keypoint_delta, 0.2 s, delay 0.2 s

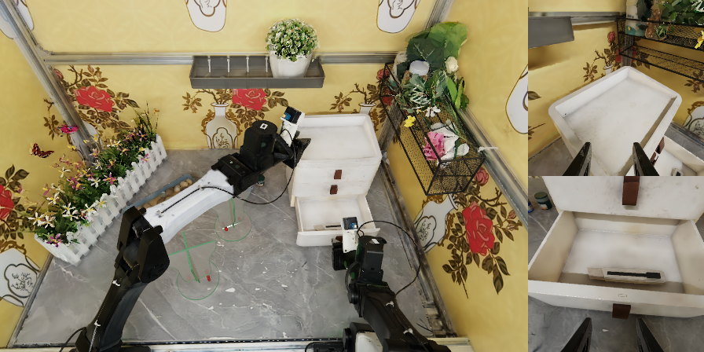R 231 810 432, -10 53 84, 99 -3 13, 41. L 106 573 617, 69 20 70, 71 0 -70, 35. Camera 894, 0 76 64, 100 -1 0

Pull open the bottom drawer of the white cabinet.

R523449526473558425450537476 L506567505486546492493546486
